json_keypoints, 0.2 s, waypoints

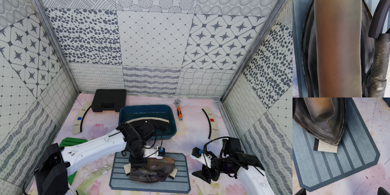R 186 -228 120, 22 58 -79, 93 -37 -1, 79. L 200 23 118, -4 -25 -97, -100 -1 4, 33. Camera -55 14 820, 69 1 -72, 4 -100 2
{"right": {"points": [160.0, -297.5, 214.9, 140.1, -210.1, 121.0, 232.2, -246.2, 120.0]}, "left": {"points": [204.8, 53.0, 234.4, 173.9, 23.3, 119.3, 226.6, 23.6, 117.2]}}

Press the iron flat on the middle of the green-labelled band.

{"right": {"points": [160.1, -297.5, 214.9, 140.1, -210.0, 121.1, 232.3, -246.2, 120.0]}, "left": {"points": [201.7, 59.9, 211.0, 190.9, 35.9, 93.5, 210.9, 36.2, 93.3]}}
